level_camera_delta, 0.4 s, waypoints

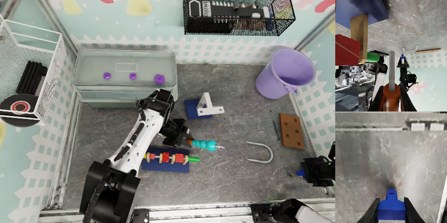R 631 708 41, 20 98 -1, 3 -1 -100, 33. L 123 604 142, 76 58 -28, 40 -8 91, 18. Camera 750, 6 91 40, 100 -7 0

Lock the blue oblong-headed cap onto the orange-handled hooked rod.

R389399507526454512467 L500500500500500500482
